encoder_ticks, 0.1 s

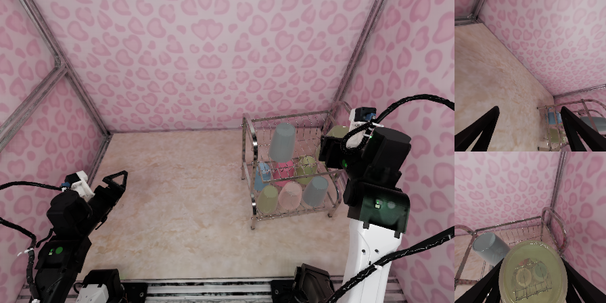R joints -20 56 87 -52 -14 -2, 274 -362 428, 93 -8 -36, -10 -99 -6, 75. L joints 1 30 34 -19 12 -52, 266 271 263, 94 -19 -27, 11 -60 79, 93. Camera -132 -77 875, 64 1 -76, -1 -100 -2
1825,2686,3043,1453,1887,2022,75,2060,2394,2439,1831,2183,1455,93

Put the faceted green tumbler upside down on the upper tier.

1805,2681,3019,1484,1861,1996,35,2075,2393,2448,1825,2204,1474,94
